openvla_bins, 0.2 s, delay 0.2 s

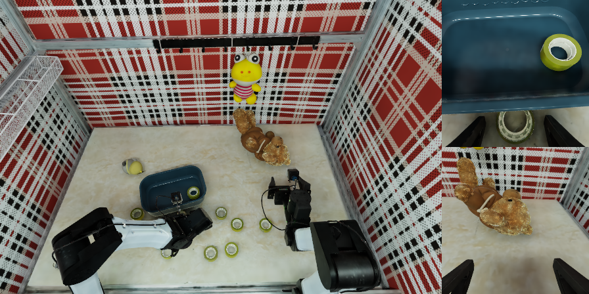R 236 120 918, 3 -60 80, 100 -2 -5, 86. L -145 259 934, -17 -7 98, 97 -18 15, 64. Camera 904, -1 -63 -78

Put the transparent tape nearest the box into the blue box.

128 128 128 128 128 128 255 128 128 128 128 128 128 189
